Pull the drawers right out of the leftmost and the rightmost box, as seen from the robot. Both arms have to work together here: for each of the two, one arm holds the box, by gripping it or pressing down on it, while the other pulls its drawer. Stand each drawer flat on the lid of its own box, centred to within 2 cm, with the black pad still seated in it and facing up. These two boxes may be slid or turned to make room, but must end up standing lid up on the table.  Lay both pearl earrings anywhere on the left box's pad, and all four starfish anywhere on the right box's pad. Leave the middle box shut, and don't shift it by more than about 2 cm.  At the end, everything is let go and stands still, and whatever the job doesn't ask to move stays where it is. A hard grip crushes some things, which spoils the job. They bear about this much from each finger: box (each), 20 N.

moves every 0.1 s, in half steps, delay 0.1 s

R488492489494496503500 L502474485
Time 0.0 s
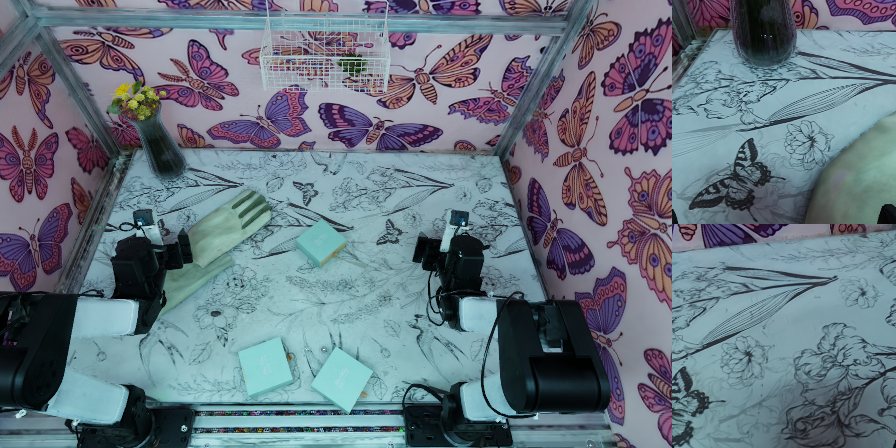C556 R564690371507543590600503491094 L402688371479537591598508519095

R475484479487492507500 L502448471
R475480479489492508500 L502444471
R463474477485490510489 L521450463492506493489
R457482471479488513489 L539476455476512489489
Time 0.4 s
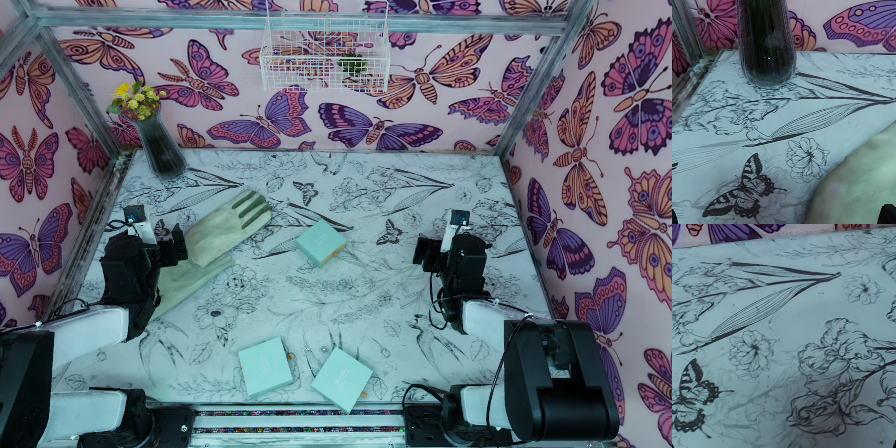C556 R562686368504546589600504493090 L403678367480533592598507519090

R452484466476486514493 L548478451474514485494
R449478460472486514491 L560476454471518482488
R442480452466484515491 L571492451463520477488
R451486457470488513495 L560510458462516481494
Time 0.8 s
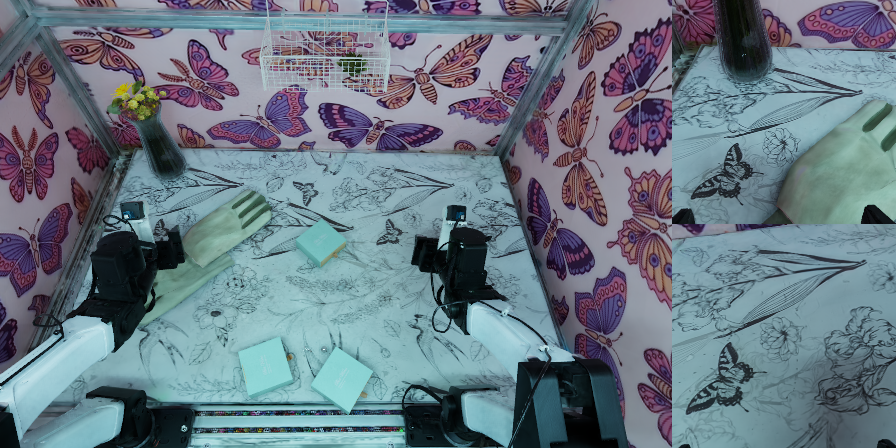C556 R555681364495554584600509499076 L411671361490543590599501510074

R451488452467488514492 L562510455461516480488
R448490446461488512492 L564506451461516480488
R455488454466490511495 L557498459467512481493
R452478450469490510491 L561488456467512481488
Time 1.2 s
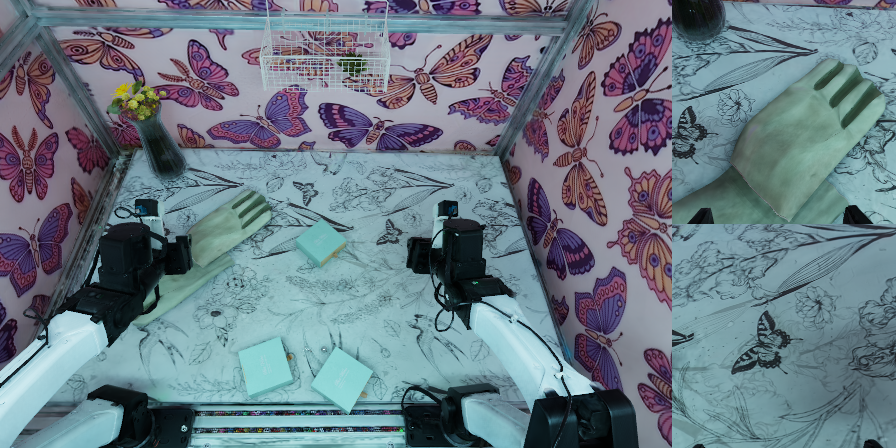C556 R548677359487565575599514504069 L422670356503557582600494500062

R452480443465490510491 L564488451464512482488
R456482448467490509495 L557490456468510484493
R454474447468492507491 L560490454464510487487
R454476442465492506491 L562496450458508488487
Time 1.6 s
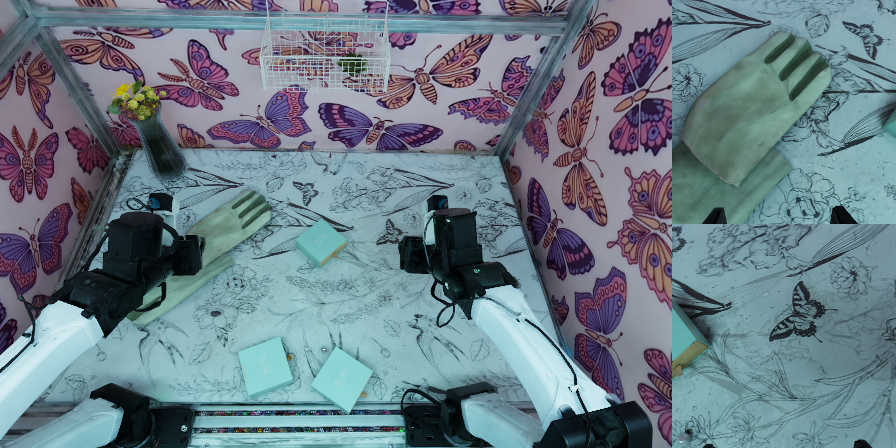C556 R542672353481573566598519507057 L431667351513567573599486495045

R457480446468492505495 L558494454463508488493
R460478445466494504491 L559492453462506490487
R458482440461494504492 L559492448458504493487
R460484445464494503495 L557490452462504495493
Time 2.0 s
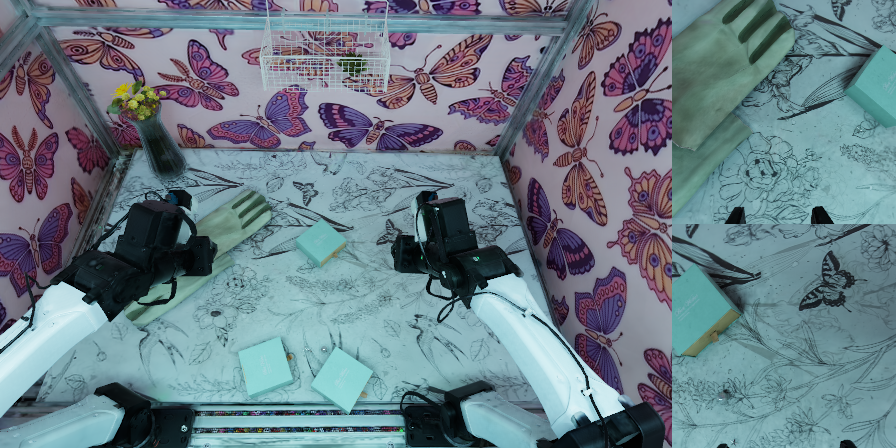C556 R534667347477581554597521510045 L442664345521578559598481491026

R459480443465496501491 L558488450462504495487
R462482442464496498491 L551490446462502499487
R463480443466496499495 L552490449462502499493
R479488456473500499500 L531496460470498500500
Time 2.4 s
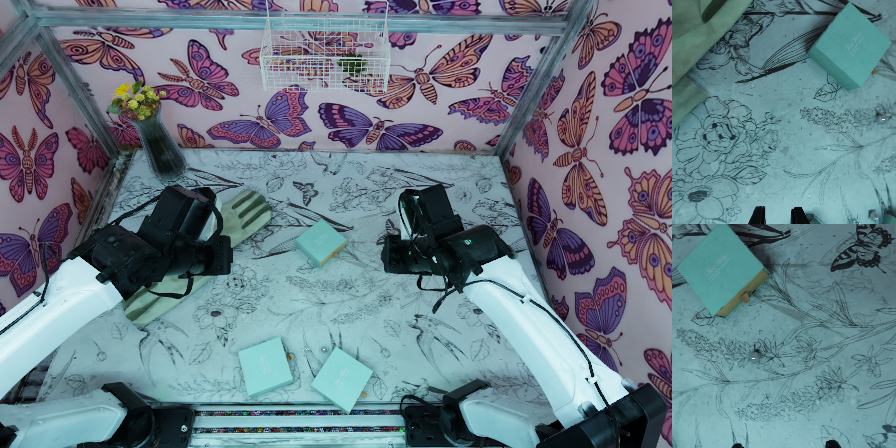C556 R527662341474587542597524511037 L454661340525586545597477490014

R486492460476502498491 L520498465474496501486
R485494462479500497491 L517498466476496502486
R480488466480500498495 L524492470477500503500
R483488470483500497500 L522494473480500503500
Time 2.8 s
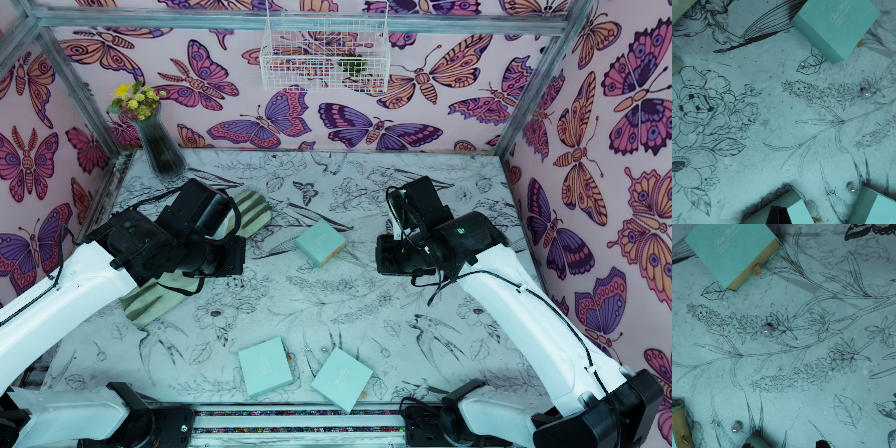C556 R524661337475591534597524509028 L458660336525590536597476492000

R488490473485500498500 L514496476484498505500
R490492476486500497500 L511498476485498503500
R490494476488500498500 L510496478486498504500
R489492478488498498500 L511496481487498502500
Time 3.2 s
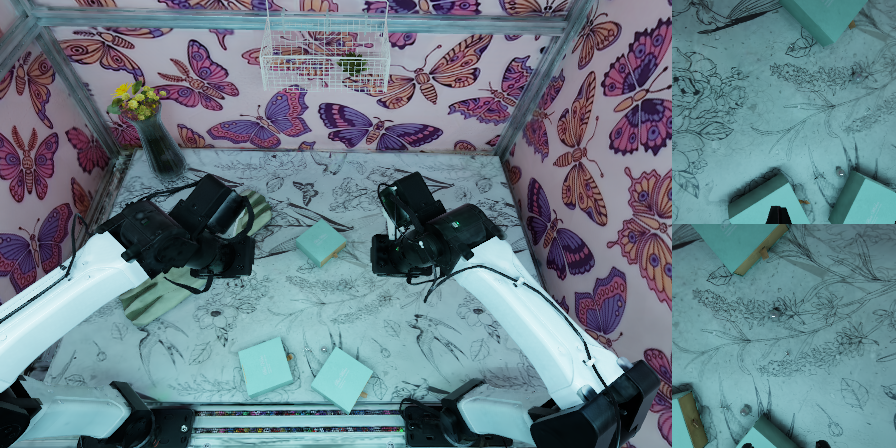C556 R522659335475592530597523509028 L461659334524592530597477493000

R489492478488498498500 L512496482487498502500
R492492482489500499500 L507496483489498503500
R494496483491500500500 L502498488492498502500
R497498485494500499500 L497500489494498503500
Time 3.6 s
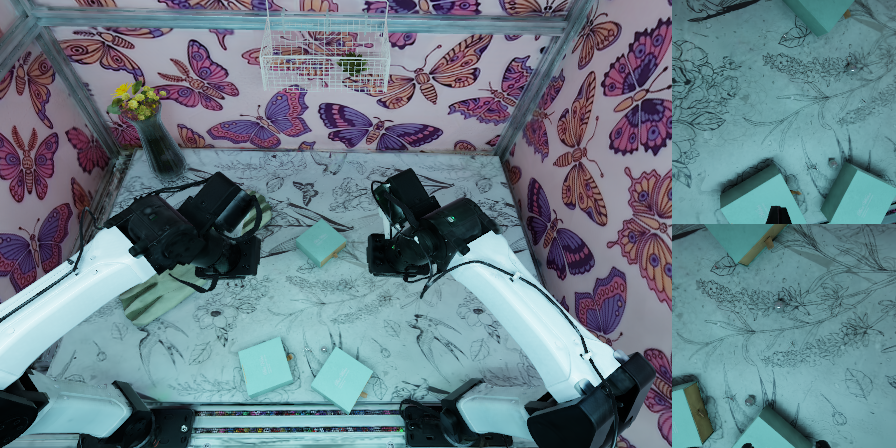C556 R521658334476593527597523508028 L463659333524593527597477494000

R498498487 L496500491495500502500
R497498489 L498500492
R499498490 L497500494
R498498492 L497498496
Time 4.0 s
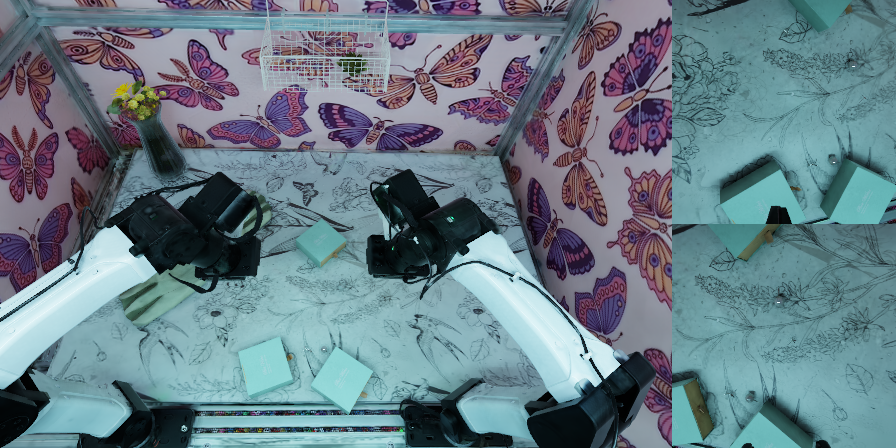C556 R521659333476594525597523508028 L463659332524594526597477494000

R497498496
hold
hold
hold
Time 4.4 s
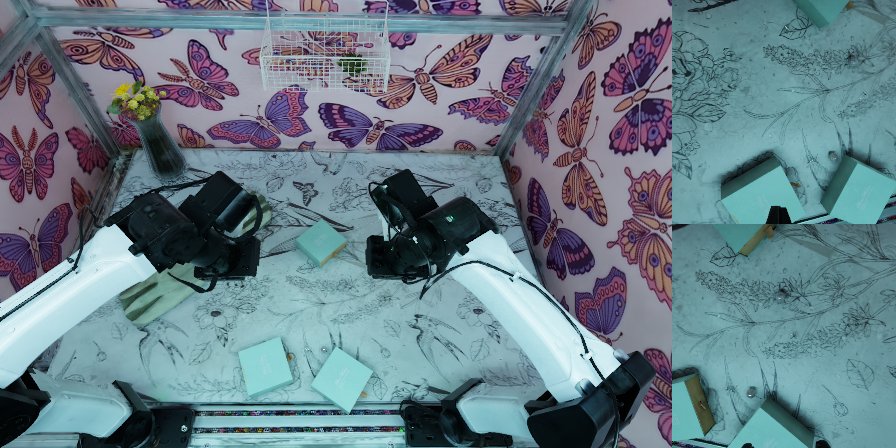C556 R521658332476594525597523508028 L463659332523594525597477494000

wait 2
R493508496502488501500
R485516489502478501500
R476526482504464500500 L496508495498502499500
R469536478507452499500 L489514491495506497500
R464538478511446501500 L485520487491510495500
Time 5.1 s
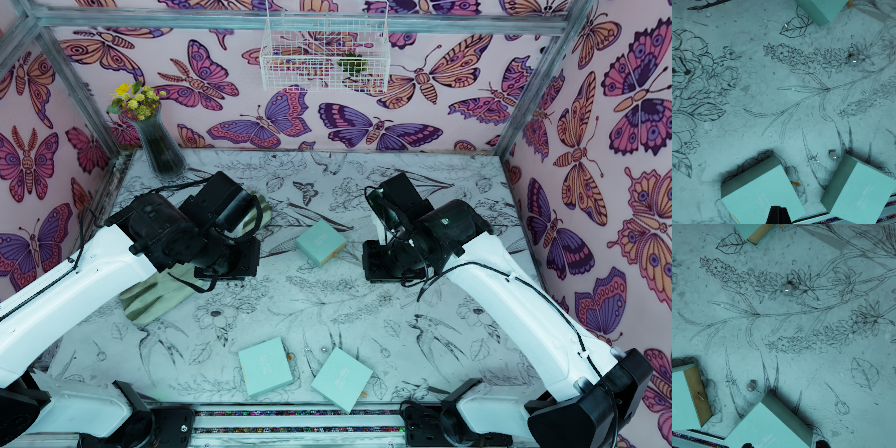C556 R518662330474594520596522519028 L463659331524594523597477494000

R463534479511444504500 L479524484490512497500
R462530481515442506500 L476524482491516492500
R462528481515442506500 L475522479492518489500
R461530480517440507505 L474524476493520484500
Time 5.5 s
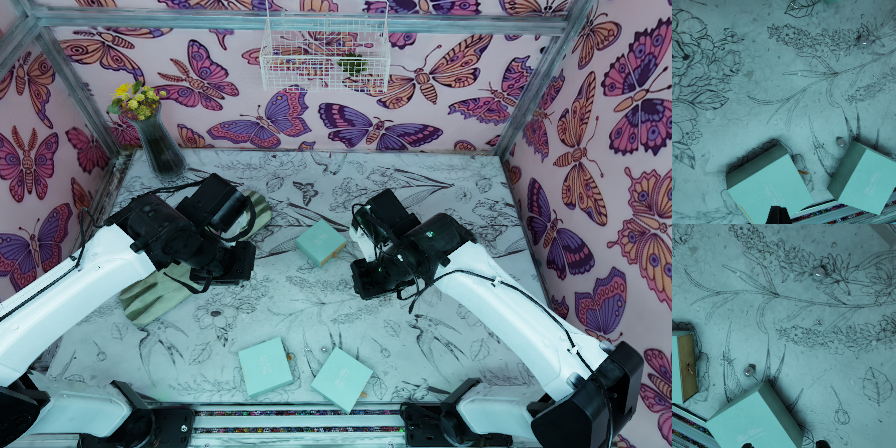C556 R513668326469594515587522544028 L459664329526595515596475492000

R461530480516440509505 L478524478494522483500
R459532479517440510505 L482524479497522480500
R459530479517440510500 L484524480498522478500
R459530479517440510500 L485524478499522477500
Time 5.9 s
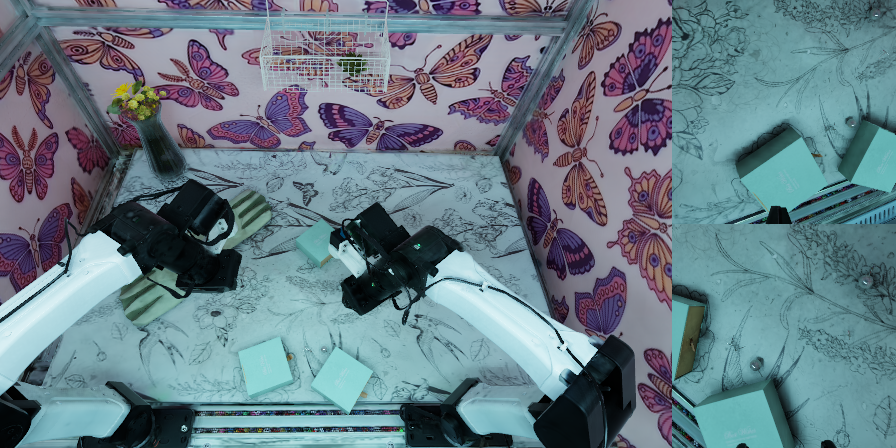C556 R508673322464593510572521566034 L454668326533594508594468488000

R459530479516442512500 L486522481501522478500
R459534479516442512500 L487522482502522476500
R458540477516442512500 L487522482505520475500
R458540477516440512500 L488520480506520473500
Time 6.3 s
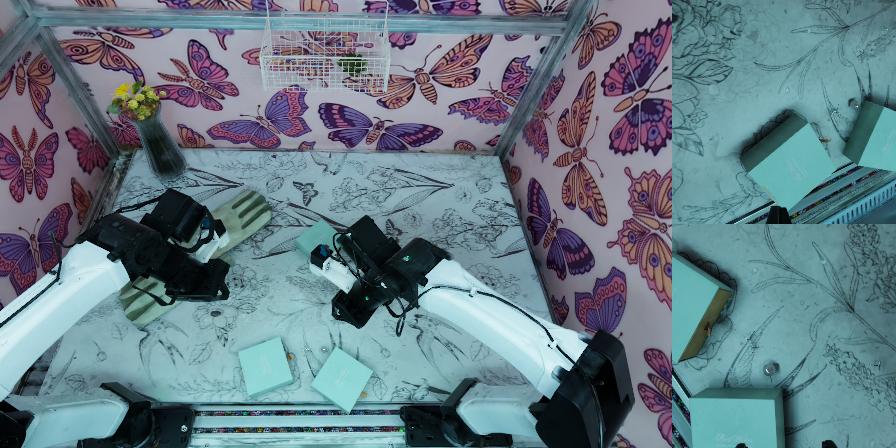C556 R503677318458591505551519584034 L450673324542591503590459483000

R458540477516440512500 L488520480508520473500
R457536478517442514506 L492520482509518471500
R458538477517442514506 L492524482511516472500
R459538475516442516505 L495524481514516471500
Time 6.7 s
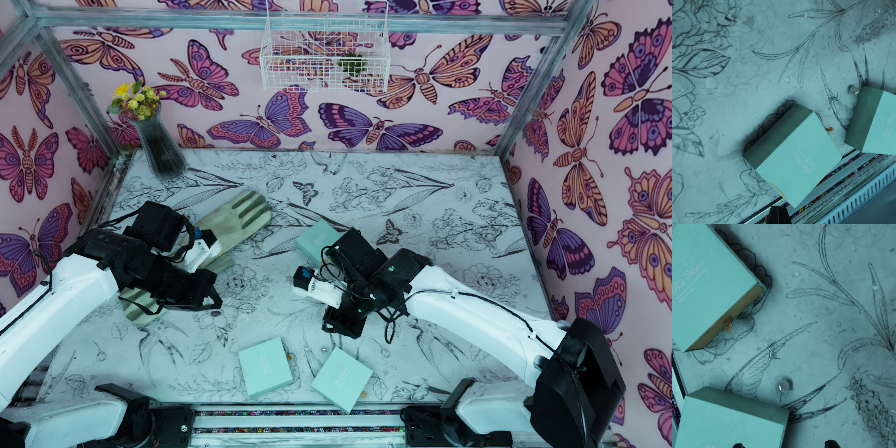C556 R497683315454589499526515595039 L447677321552586501584450479000

R459538475516442516500 L495522484514516471500
R461536476516444516500 L506526490514514476500
R465530476515450515500 L516526493513512480500
R471526479513456514500 L521526496512512484500
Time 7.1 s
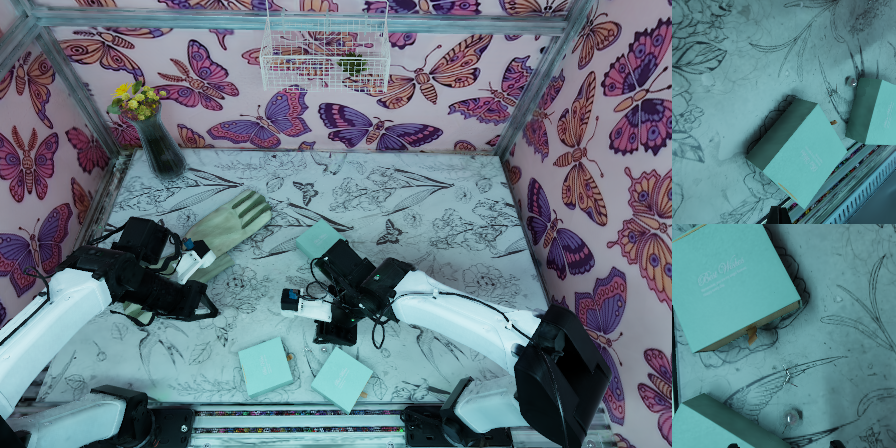C556 R492689312451587492500509600040 L445683318559580501578443475000

R481518485509470512500 L517514498512508486500
R485518485508474511500 L515510502511506488500
R487516486506476510500 L514512499509506489500
R486518483504476509500 L514514496508506491500
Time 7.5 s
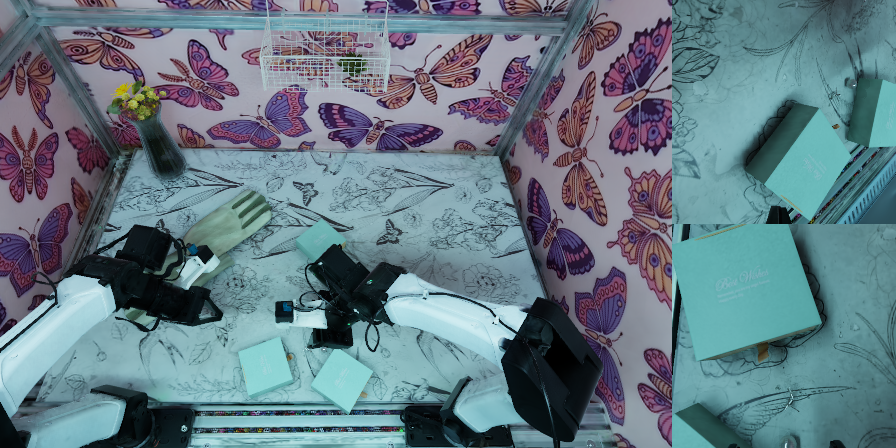C556 R489690310449585490488504599040 L447685319562578503576441473000

R487520482503476506500 L515516494508506491500
R489520482503478506500 L513518493506504490500
R490520481503478506500 L513516493505504491500
R494516485502484505500 L512510495505504491500
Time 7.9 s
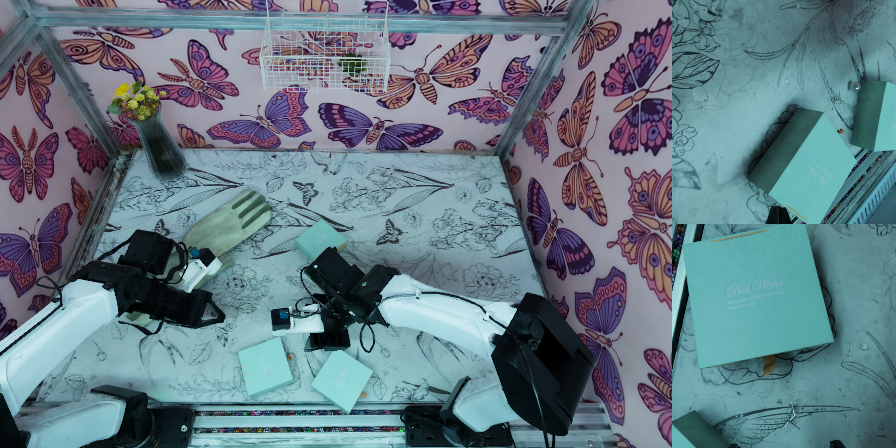C556 R487692309448584488479502598040 L447688319563577503575440472000

R499514486502488505500 L511504497504504493500
R501512489500492504500 L510502494504504493500
R502510488498492503500 L509502491501504494500
R501508489498492503500 L508502491501504494500
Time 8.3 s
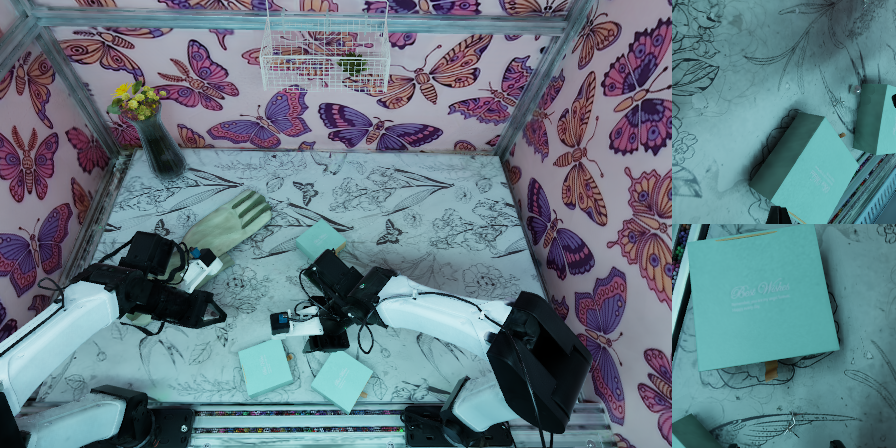C556 R486693309447584487477501597040 L448688319564577505574440470000

R501508489498494503500 L508502491501504494500
R502508492 L507502492
R503506495 L505498496
L504498497
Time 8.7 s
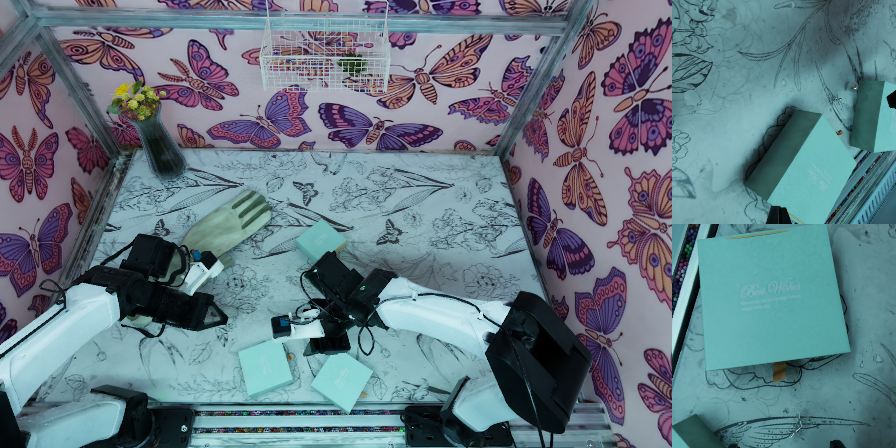C556 R487694308447583485474501597040 L448689318566575503573438470000

hold
hold
hold
hold
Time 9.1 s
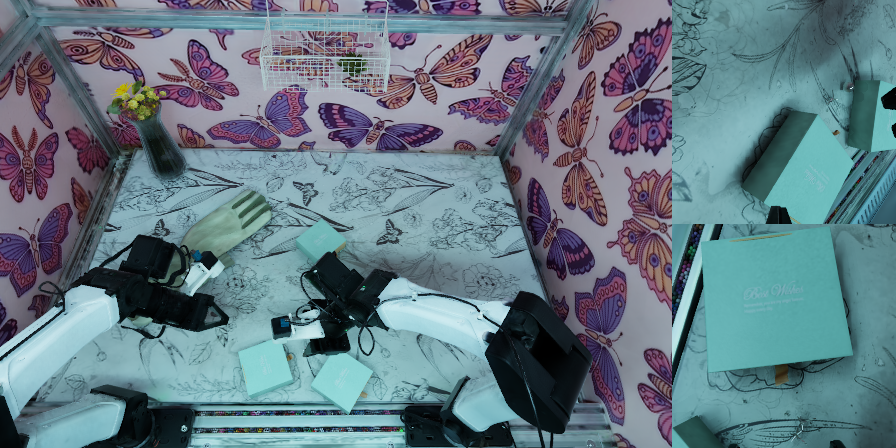C556 R486694307446583485474501596040 L449689318566575504572438469000

R496520500
R489538496
R484556496
R478556494
R477546501
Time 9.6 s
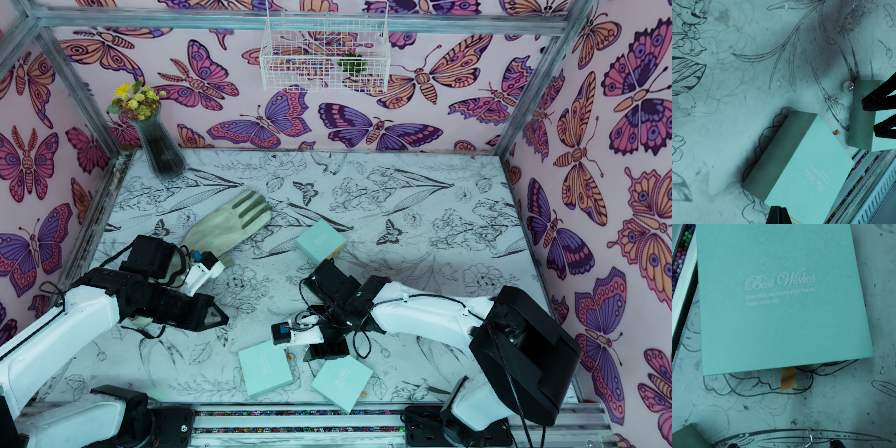C556 R486702306448584482472503596040 L449689318566575504572438469000

R476530505503506502500
R478522506505506503500
R476518505503506502500
R480518503504506500500
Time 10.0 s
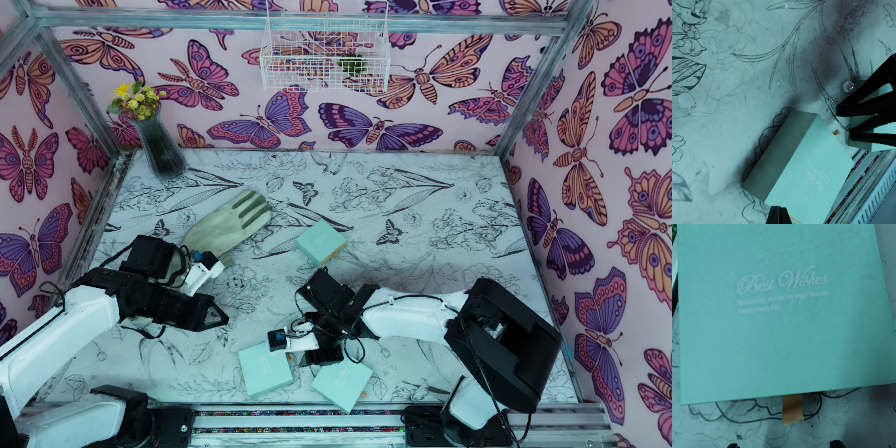C556 R483706305446583483472502596040 L449689318566575504572438469000

R482518504503506499500
R489514503503506499500
R488512505502506497500
R486510501502506497500
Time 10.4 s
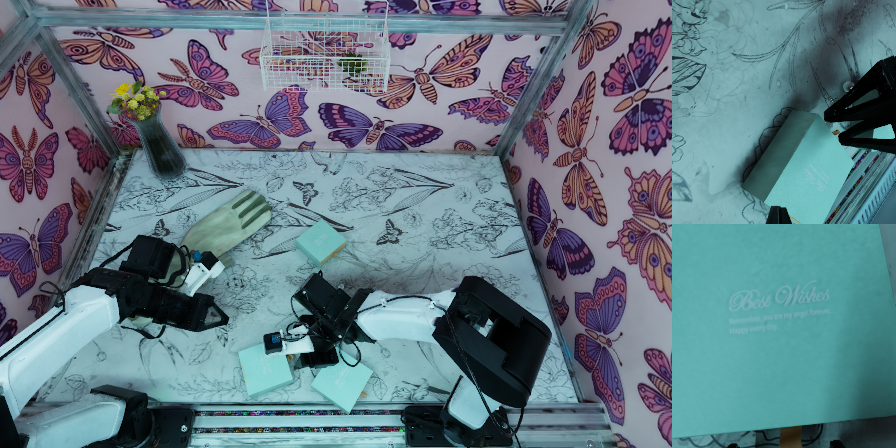C556 R481708305446582483472501596040 L449689318566575504572438469000

R482508499502506497500
R485504503503506499500
R486500508503506499500
R490498510503506499500
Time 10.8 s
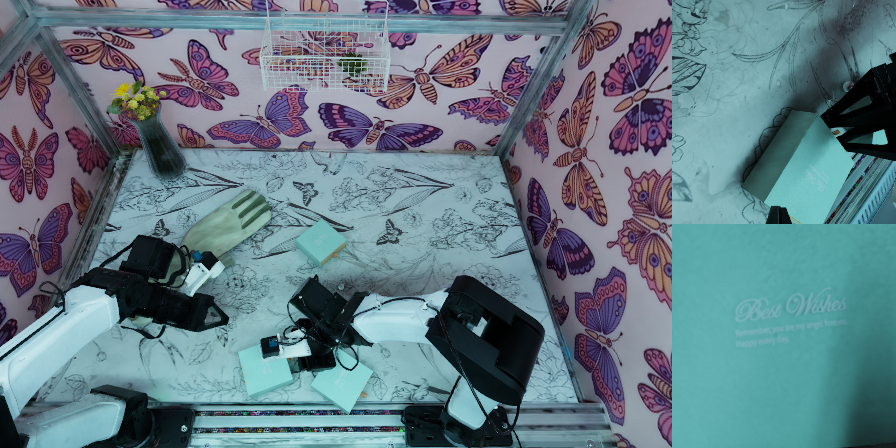C556 R480709304446583483472502596040 L449689318566575504572438469000

R492500509504506497500
R492498509504506497500
R492498509503506499500
R492496509
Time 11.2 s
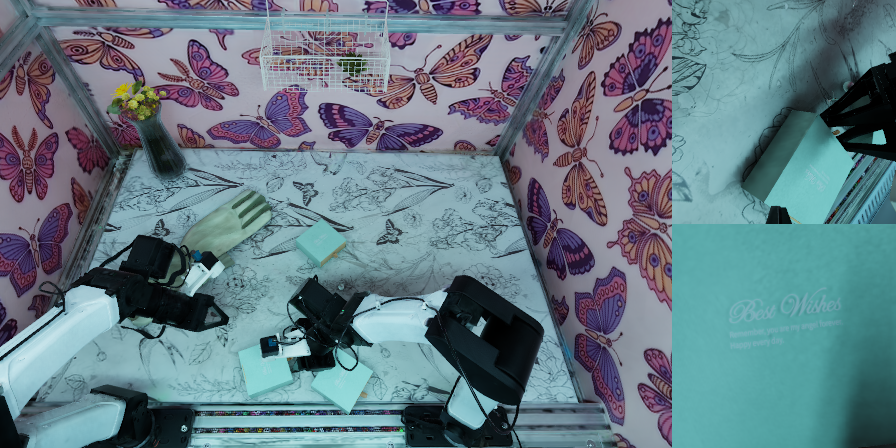C556 R480710304447583484474502596040 L449689318566575504572438469000

R493496508
R494496506
R496498503
hold
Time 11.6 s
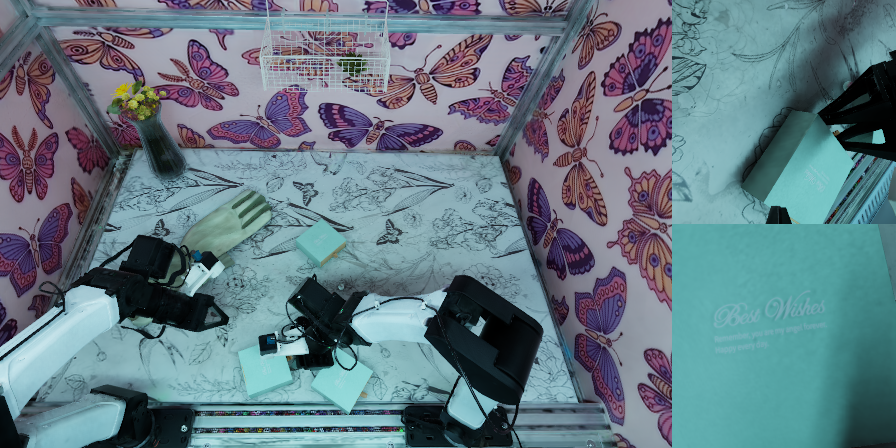C556 R479709305447583485475501597040 L449689318566575504572438469000

hold
R498498499500498500468
R498498499500498500468
R498500499500498500483
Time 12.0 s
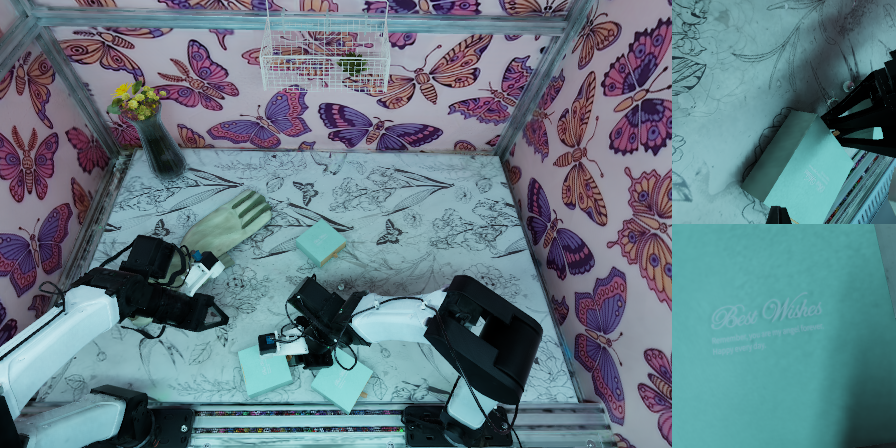C556 R478709305446583486475501597009 L449689318566575504572438469000

R502502497
R504502497
R504502497
R498496512
R491490529
R484490544
